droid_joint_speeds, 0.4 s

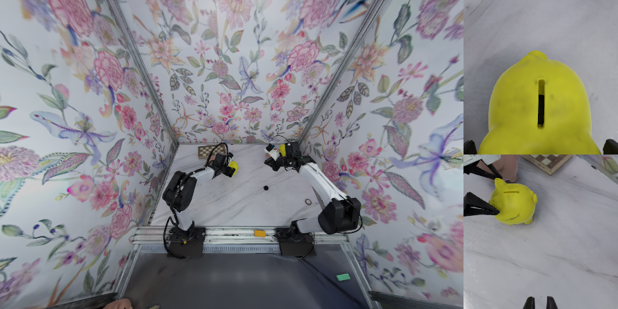R joints 9 82 71 -40 -30 -29, 355 -161 239, 47 58 -67, 77 -64 -3, 9. L joints -28 102 61 -5 6 6, 409 76 100, 57 -41 -72, -59 -81 -1, 94. Camera -133 55 885, 65 0 -76, 0 -100 0

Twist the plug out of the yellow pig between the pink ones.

[0.00, 0.00, 0.00, 0.00, 0.00, 0.00, 0.91, -0.01, 0.09, 0.07, -0.01, -0.02, 0.01, 0.00]
